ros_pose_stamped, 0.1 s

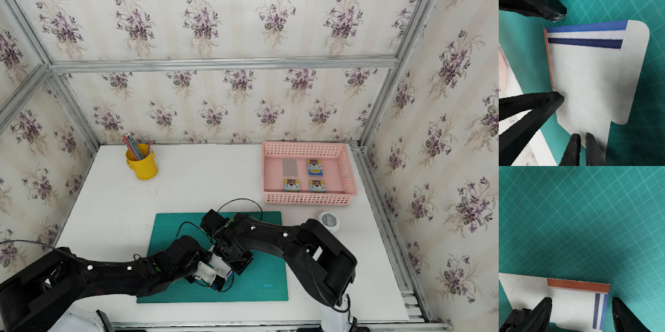R 222 -22 21, 8 9 -99, -64 -76 -12, 55. L 239 52 18, 52 -45 -73, -56 46 -69, 4. Camera -115 -77 881, 64 0 -76, -1 -100 0
right_pose: {position: {x: 0.2219, y: -0.0224, z: 0.0211}, orientation: {x: -0.938, y: 0.342, z: -0.022, w: 0.054}}
right_gripper: {position: 0.0551}
left_pose: {position: {x: 0.2391, y: 0.0521, z: 0.0184}, orientation: {x: -0.395, y: 0.841, z: -0.337, w: 0.153}}
left_gripper: {position: 0.0035}

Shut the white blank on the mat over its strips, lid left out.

right_pose: {position: {x: 0.2230, y: -0.0205, z: 0.0180}, orientation: {x: -0.938, y: 0.342, z: -0.020, w: 0.049}}
right_gripper: {position: 0.0561}
left_pose: {position: {x: 0.2372, y: 0.0540, z: 0.0152}, orientation: {x: -0.396, y: 0.844, z: -0.329, w: 0.151}}
left_gripper: {position: 0.0034}
